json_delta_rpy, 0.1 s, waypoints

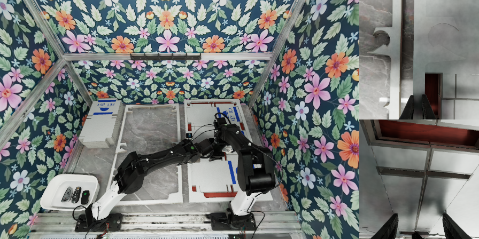R 308 -227 76, 0 28 -96, -99 -10 -3, 61. L 303 -111 73, 45 3 -89, 2 -100 -3, 13. Camera -107 -62 916, 62 0 -79, -1 -100 0

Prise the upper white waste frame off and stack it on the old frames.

{"right": {"position": {"x": 0.8, "y": 0.4, "z": -3.0}, "rotation": {"roll": 0.1, "pitch": 0.3, "yaw": 0.7}, "grip": 0.64}, "left": {"position": {"x": 0.9, "y": 0.2, "z": 31.5}, "rotation": {"roll": -0.6, "pitch": -0.6, "yaw": 0.1}, "grip": 0.00}}
